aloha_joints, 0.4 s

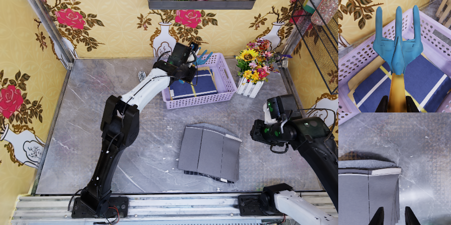R joints 11 59 54 -63 -2 25, 217 -264 161, 38 8 -92, -23 -96 -18, 27. L joints -33 136 124 -30 1 1, 536 -45 147, 61 -41 -68, -57 -82 -2, 22. Camera -86 44 839, 51 0 -86, -1 -100 -1
[-0.568, 2.379, 2.157, -0.531, 0.020, 0.024, 0.24, 0.187, 1.022, 0.942, -1.103, -0.028, 0.433, 0.30]

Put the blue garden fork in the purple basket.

[-0.578, 2.540, 2.267, -0.530, 0.134, 0.137, 0.00, 0.187, 1.022, 0.942, -1.103, -0.028, 0.433, 0.31]
